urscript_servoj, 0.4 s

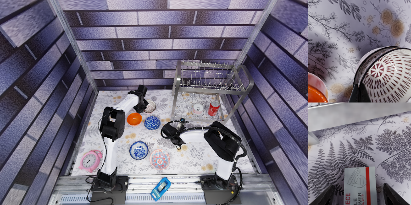R joints 49 108 53 -19 41 65, 310 -123 21, 63 -29 -72, -40 -91 2, 71. L joints -20 126 104 -49 -1 -60, 477 142 74, 31 -9 -95, 61 -74 27, 4. Camera -130 56 884, 64 0 -77, -1 -100 -1
servoj([0.8556, 1.8763, 0.9186, -0.3323, 0.7222, 1.1411]) # right
rq_move(61) # right
servoj([-0.3441, 2.2016, 1.8177, -0.8589, -0.0102, -1.0540]) # left
rq_move(243) # left

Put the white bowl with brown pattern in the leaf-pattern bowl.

servoj([0.8556, 1.8774, 0.9178, -0.3314, 0.7221, 1.1407]) # right
rq_move(74) # right
servoj([-0.3441, 2.1983, 1.8177, -0.8593, -0.0102, -1.0540]) # left
rq_move(255) # left
